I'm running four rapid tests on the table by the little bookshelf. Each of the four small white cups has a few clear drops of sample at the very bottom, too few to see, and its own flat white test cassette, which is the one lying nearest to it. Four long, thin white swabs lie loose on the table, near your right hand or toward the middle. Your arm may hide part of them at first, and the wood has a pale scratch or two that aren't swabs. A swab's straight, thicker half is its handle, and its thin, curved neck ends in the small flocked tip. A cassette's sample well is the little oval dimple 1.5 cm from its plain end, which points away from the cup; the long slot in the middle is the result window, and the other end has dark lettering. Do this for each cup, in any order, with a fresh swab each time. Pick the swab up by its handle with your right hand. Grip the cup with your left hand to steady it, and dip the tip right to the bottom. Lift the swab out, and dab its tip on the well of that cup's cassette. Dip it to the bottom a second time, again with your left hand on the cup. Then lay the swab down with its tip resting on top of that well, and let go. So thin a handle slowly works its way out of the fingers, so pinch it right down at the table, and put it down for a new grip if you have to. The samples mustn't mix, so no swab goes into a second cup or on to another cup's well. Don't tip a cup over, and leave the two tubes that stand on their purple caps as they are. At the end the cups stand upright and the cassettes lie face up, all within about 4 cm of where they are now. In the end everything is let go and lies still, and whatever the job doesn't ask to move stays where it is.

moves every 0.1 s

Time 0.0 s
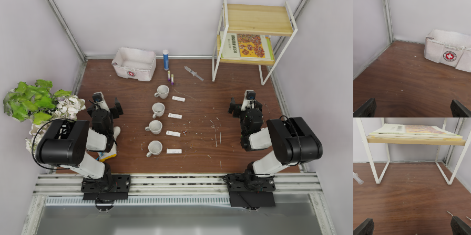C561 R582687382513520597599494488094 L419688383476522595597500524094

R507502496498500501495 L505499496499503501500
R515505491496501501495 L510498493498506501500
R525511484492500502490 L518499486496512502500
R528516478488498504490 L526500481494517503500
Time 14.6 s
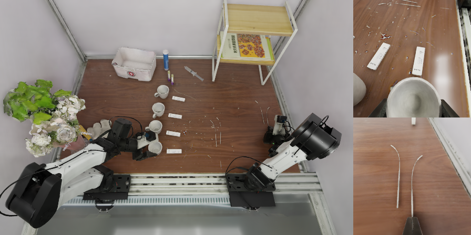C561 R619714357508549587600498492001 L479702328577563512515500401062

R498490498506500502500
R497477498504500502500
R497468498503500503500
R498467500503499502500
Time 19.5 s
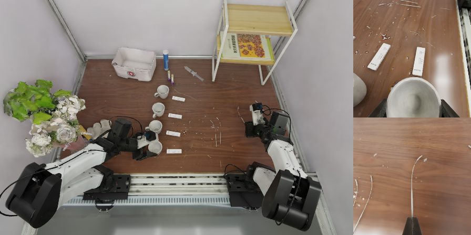C561 R583700355480571568598510519001 L479702328577563512515501401062

R466500487485496504500
R465500486485495503500
R465497483485495503500
R465496480485495503500
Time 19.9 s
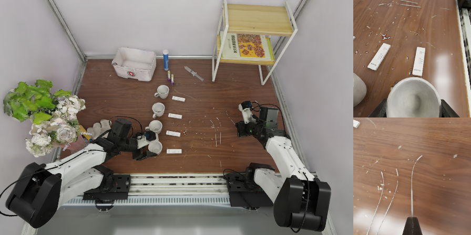C561 R571698353470577556595516528001 L479702328577563512515501401062

R466494479485494503500
R467491476485494503500
R468489474484494503500
R468488471484494503500
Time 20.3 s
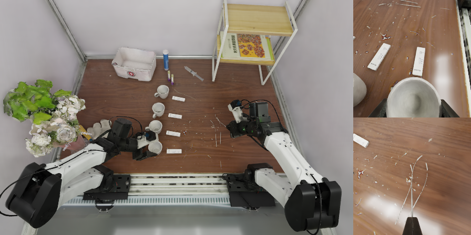C561 R559693347461581543590523537001 L479702328577563512515501401062

R468487471484494503500
R469487471484494503500
R469486472484493503500
R479491478487496503500
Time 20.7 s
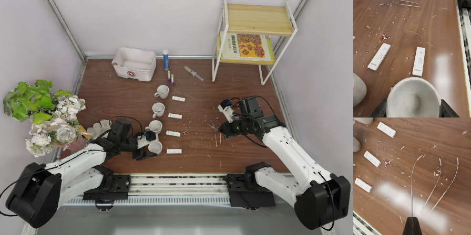C561 R548687341455584530585530543001 L479702328577563512515501401062

R478490477486495503500
R474488475485494504500
R468485473484491504500
R463479471482489506500
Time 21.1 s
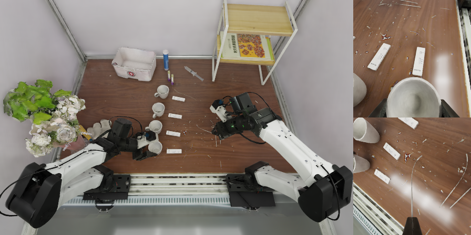C561 R539682336450585516579538547001 L479702328577563512515501401062

R461476468479487506500
R460473466477485507500
R461472465477484507500
R465473464476484506500
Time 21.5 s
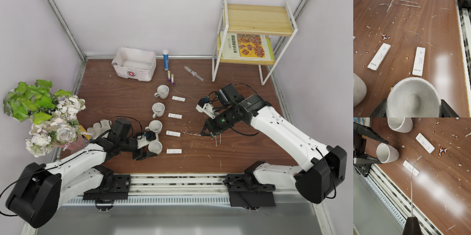C561 R526673330443582493568552552001 L479702328577563512515501401062

R467473464475484506500
R466475467476484505500
R465477470477485504500
R476485476483488502500
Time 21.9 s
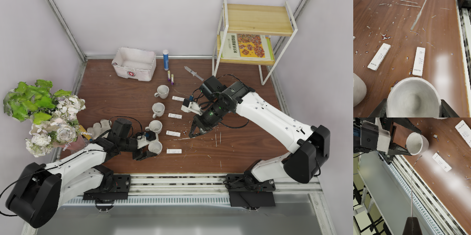C561 R513665325441575469557565550001 L479702328577563512515501401062

R480492486487491501500
R482497495489493500500
R478505502491493498500
R478511503493494497500
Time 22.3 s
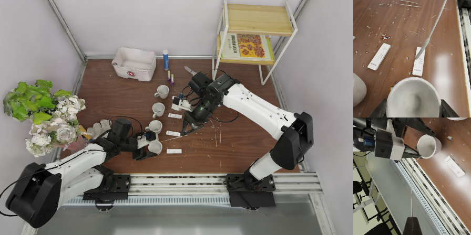C561 R506664326443572460554569548001 L479702328577563512515501401062

R482513502495494497500
R486511500496495498500
R488509500497496499500
R490508499497497499500
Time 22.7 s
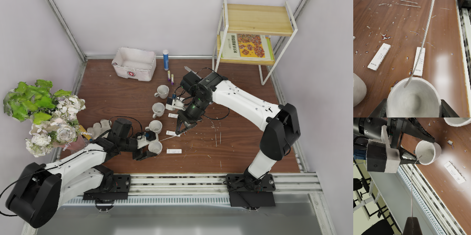C561 R502668329446572456554569547001 L479702328577563512515501401062

R492505497498497499500
R492504496498497499500
R492505495498497499500
R492507496497497498500
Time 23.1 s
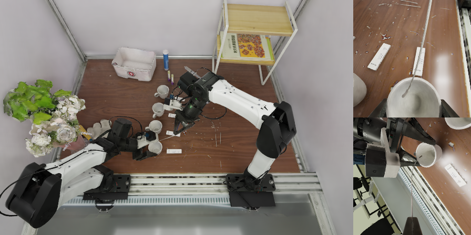C561 R500669329447572455554569548001 L479702328577563512515501401062

R492508496497496498500
R492508497497497498500
R494506495498497498500
R496504494498497499500
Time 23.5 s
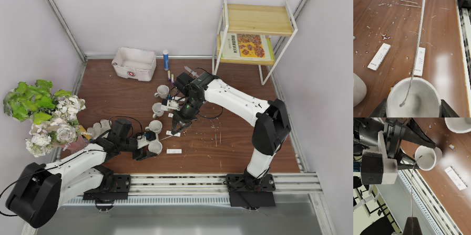C561 R498671330448572454554569548001 L479702328577563512515501401062

R498502494498498499500
R499503495
R499503494498498499500
R499503494498498499500
R499503495
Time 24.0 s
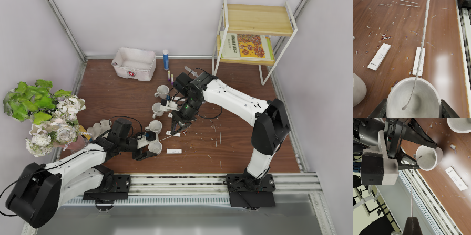C561 R498671330449572453553569548001 L479702328577563512515501401062

R500501496
R500500497
R501499497
R500499498
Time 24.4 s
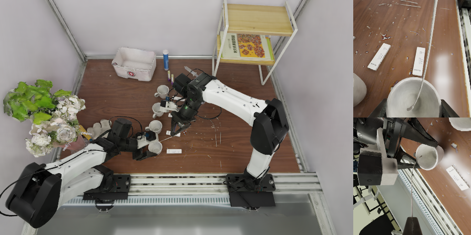C561 R498672329450572452553570548001 L479702328577563512515501401062

hold
hold
hold
R500505501498501498500
R499510502497501496500
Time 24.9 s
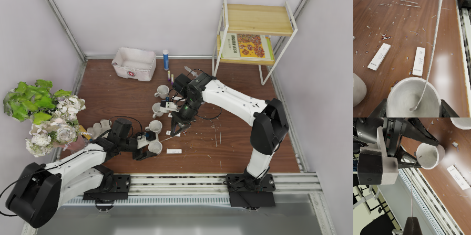C561 R498672329450572451554570547001 L479702328577563512515501401062

R496518503494503492500
R493524504491505489500
R492526504490506487500
R492524504491507487500
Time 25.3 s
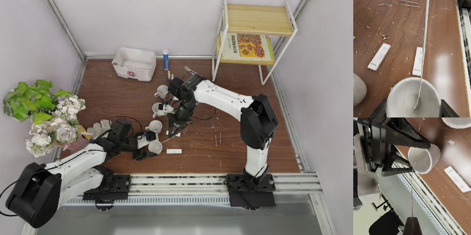C561 R495679330455571446561569540001 L479702328577563512515501401062

R494518503493506489500
R496514503495506491500
R498512503496505492500
R499512503496505492500
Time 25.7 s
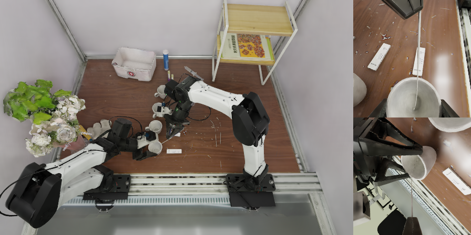C561 R493683331457571444567567534001 L479702328577563512515501401062

R498512502497504493500
R498512502497504493500
R499511502497504493500
R498511503497504494500
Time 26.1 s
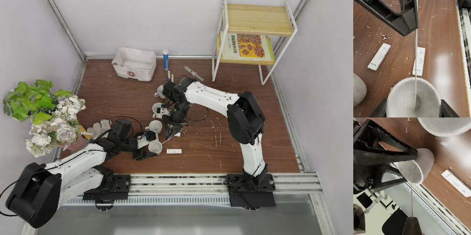C561 R492686331459571442570565530001 L479702328577563512515501401062

R500509503498503495500
R501506502499502496500
R502505501500502496500
R502505501500502496500
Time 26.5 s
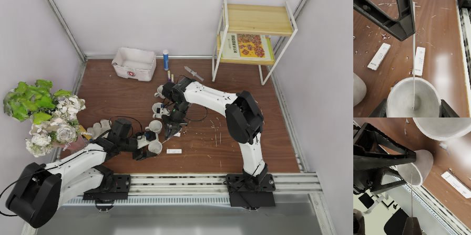C561 R491686331459570442571565528001 L479702328577563512515501401062

R502505501500502496500
R502505501500501496500
R502505501500501496500
R503505501501501497500
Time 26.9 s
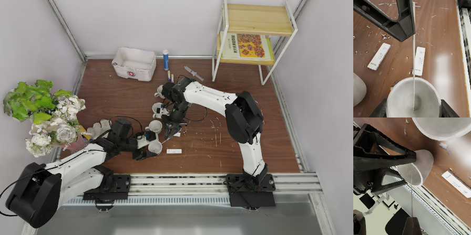C561 R491686331459570442572564527001 L479702328577563512515501401062

R503505501501500497500
R503506501
R503505501
R503505501
R503504501
R505498499502499500500
R507492498504498502500
R512481496508496507500
R517470494511494512500
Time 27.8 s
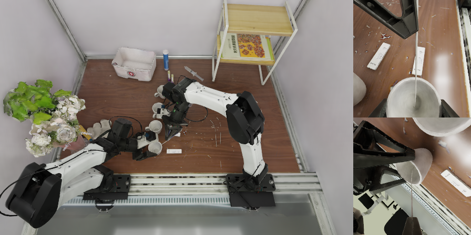C561 R493686330460572443571563530001 L479702328576563512515500401062

R520458493515492517500
R517448494517492522500
R519443494516494523500
R522444495514498521500
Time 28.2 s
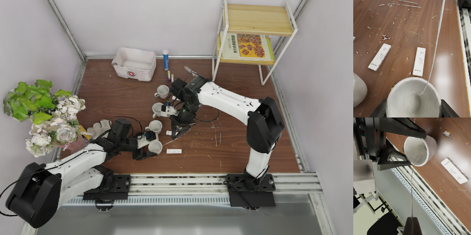C561 R499675327455575451562565543001 L479702328577563512515501401062

R527457499511502517500
R530469501507504513500
R533489503502506508500
R532500503499507505500
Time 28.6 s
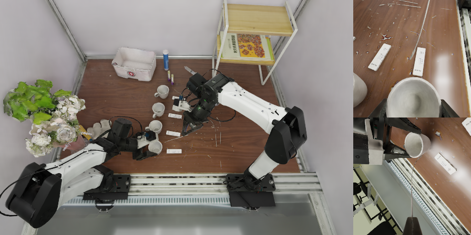C561 R510670329448575459562566543001 L479702328577563512515501401062

R529505501498506504500
R519499500499504505500
R511497500499502506500
R507498499499501506500
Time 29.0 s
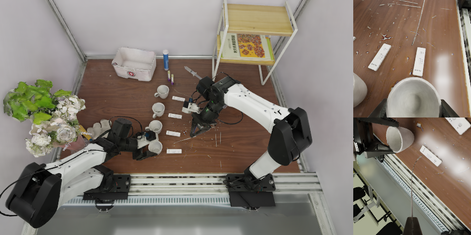C561 R517676329449575459567565536001 L479702328577563512515501401062

R507500498498502505500
R505500499498502505500
R503498500498501505500
R501497501499501506500
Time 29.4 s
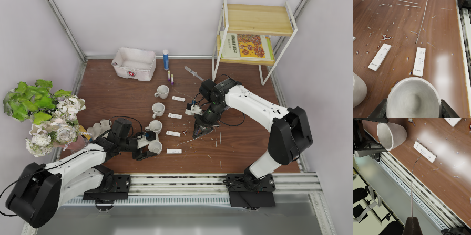C561 R520678329450575457569565532001 L479702328577563512515501401062

R499498501498501505500
R498500500497501504500
R496501501496500504500
R496499501497500505500
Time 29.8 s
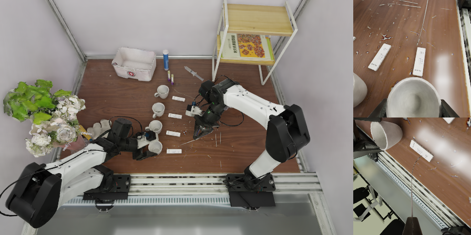C561 R520681329451575455571564529001 L479702328577563512515501401062

R496495501498501506500
R496491501500501507500
R496490500500501507500
R496490500500501507500
R496490500500501507500
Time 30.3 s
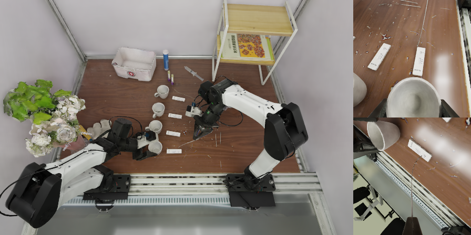C561 R521682329451574454572564528001 L479702328577563512515501401062

R496490500500500507500
R496490500501500506500
R496492499501499505500
R497494499501500504500
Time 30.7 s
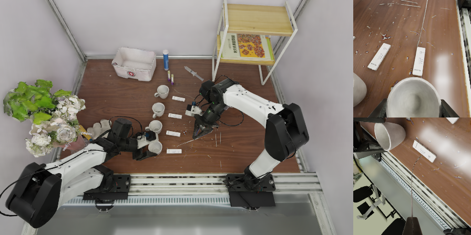C561 R520680329448572454569567527001 L479702328577563512515501401062

R498496500
hold
hold
hold
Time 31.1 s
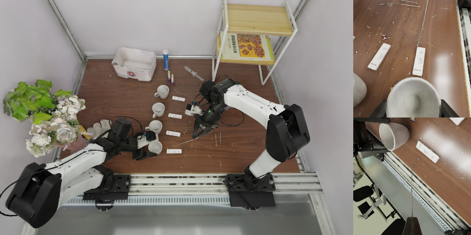C561 R519679329446571454568568527001 L479702328577563512515501401062

hold
R502507501498500497500
R503513501495501496500
R503514501495501496500
R502517500494500495500
R502517499494500495500
R501517499494500495500
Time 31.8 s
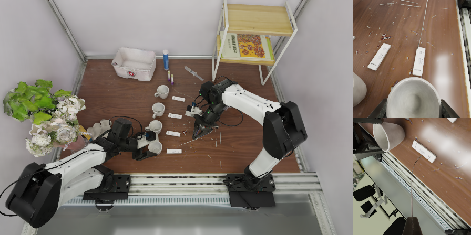C561 R520682329448570452569568524001 L479702328577563512515501401062

R502516499494500495500
R501516499494500495500
R501516500494500495500
R501515500494500495500
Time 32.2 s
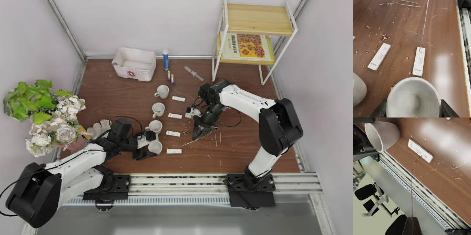C561 R520685329450570449571567521001 L479702328577563512515501401062

R501512500495500496500
R501509500496500497500
R501506500497500497500
R501506500498500497500
R501506500498500497500
R501506500498500497500
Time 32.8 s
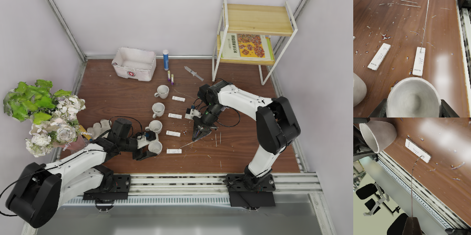C561 R520687329450569448572567520001 L479702328577563512515501401062

R501505500498500498500
R501503500
R501502500
R501502500
R502502500
R502502500
R502502500
R502502500
R502502500
R502501500
R502501500
hold
R501502500
R501503500
R501503500
R501503500
R501503500
R501503500
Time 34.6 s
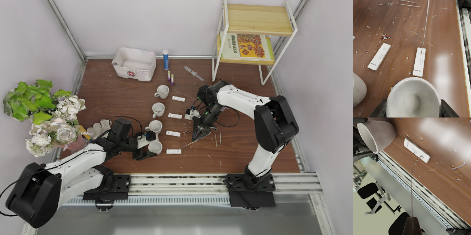C561 R520688329450568446572567519001 L479702328577563512515501401062

R501503500
R501503500
R501503500
R501503500
R501503500
R501502500
R501502500
R501502500
R501502500
R501495499503499501500
R501488498505499502500
R500477496510498505500
R499466494514498507500
R494452487517496511500
R486441478517493515500
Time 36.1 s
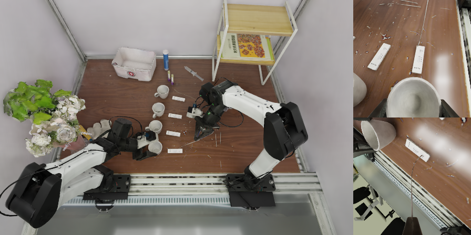C561 R521683328452575455571564530001 L479702328577563512515501401062

R476435474516490518500
R470433475514489519500
R466443488509490517500
R466455497505492514500
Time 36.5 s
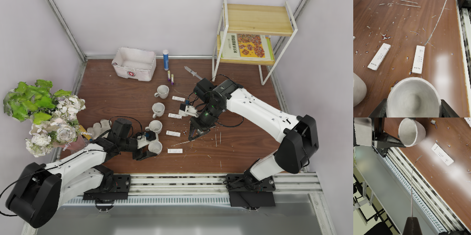C561 R514670324449577462560564548001 L479702328577563512515501401062

R467474503500494510500
R469488504496495507500
R472493503495496506500
R474489503496496507500
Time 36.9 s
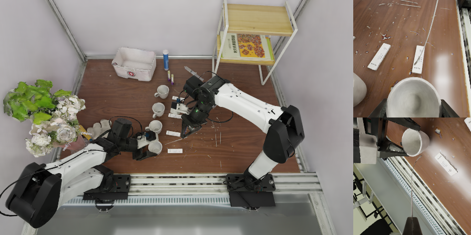C561 R507673327452577457560564548001 L479702328577563512515501401062

R476483502498497509500
R480479499499497510500
R482479496499497509500
R482480495498497509500
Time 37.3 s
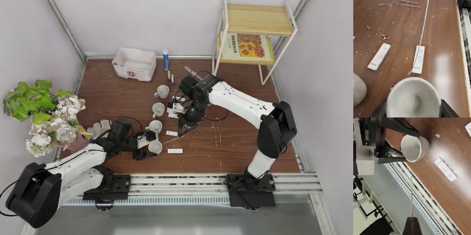C561 R504674329453577456560564548001 L479702328577563512515501401062

R481481495498497509500
R481482495498497508500
R481481495498497509500
R480480495498496510500
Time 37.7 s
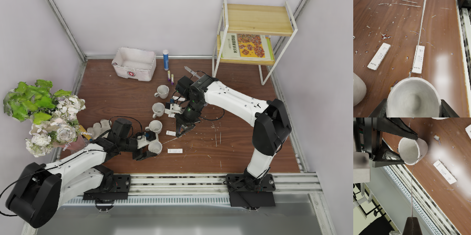C561 R503677330456578455561563548001 L479702328577563512515500401062

R482478494497497510500
R483475493498497511500
R484473492498497512500
R485473491498497512500
